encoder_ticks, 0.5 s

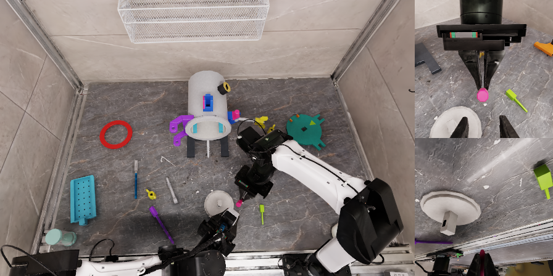R joints 33 102 74 -71 -27 69, 198 -90 98, -37 30 -88, -63 -78 0, 6. L joints -85 81 29 24 -43 -19, 137 -42 134, 72 -59 -36, -64 -77 0, 28. Camera 33 30 838, 45 -2 -89, -4 -100 0
2422,3205,2884,1239,1745,2836,6,1080,2969,2378,2318,1555,1831,28

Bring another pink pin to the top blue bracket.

2422,3205,2884,1239,1745,2836,0,1134,3046,2410,2391,1609,1858,29
